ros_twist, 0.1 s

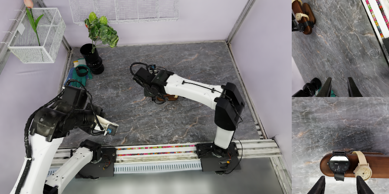R 299 -3 129, 47 -1 -88, 3 -100 2, 48. L 117 217 230, 30 -36 -88, -79 42 -45, 24. Camera -110 40 841, 46 0 -89, -4 -100 -2

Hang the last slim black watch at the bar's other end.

right_twist: {linear: {x: -0.049, y: -0.093, z: 0.111}, angular: {x: 0.05, y: -0.03, z: 0.00}}
right_gripper: {position: 0.047}
left_twist: {linear: {x: 0.000, y: 0.000, z: 0.000}, angular: {x: 0.00, y: 0.00, z: 0.00}}
left_gripper: {position: 0.024}
